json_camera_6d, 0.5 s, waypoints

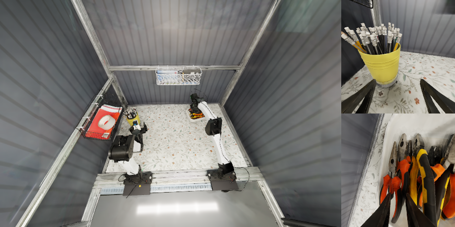R 252 -32 1076, 11 27 96, 46 84 -29, 27. L -288 100 914, -25 -63 73, 97 -22 14, 89. Camera 884, 0 -64 -77
{"right": {"position": [0.252, -0.032, 1.076], "rotation": [0.878, -0.478, 0.028, 0.464, 0.837, -0.290], "gripper": 0.027}, "left": {"position": [-0.288, 0.100, 0.914], "rotation": [-0.075, -0.741, -0.667, 0.965, -0.222, 0.139], "gripper": 0.089}}

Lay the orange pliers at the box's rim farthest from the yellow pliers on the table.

{"right": {"position": [0.250, -0.031, 1.084], "rotation": [0.884, -0.466, 0.037, 0.456, 0.843, -0.286], "gripper": 0.027}, "left": {"position": [-0.288, 0.100, 0.914], "rotation": [-0.075, -0.741, -0.668, 0.965, -0.222, 0.139], "gripper": 0.089}}
